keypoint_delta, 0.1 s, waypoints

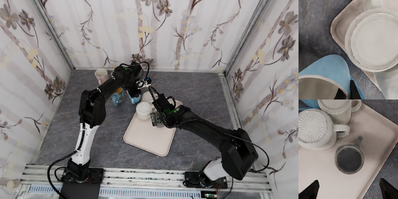R 70 785 423, -11 87 48, 97 -1 24, 92. L -79 831 599, 20 97 12, 45 2 -89, 7. Camera 921, 0 83 56, 100 0 0

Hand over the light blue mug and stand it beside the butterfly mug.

R502504498496501495504502498 L492505501489502501495502487
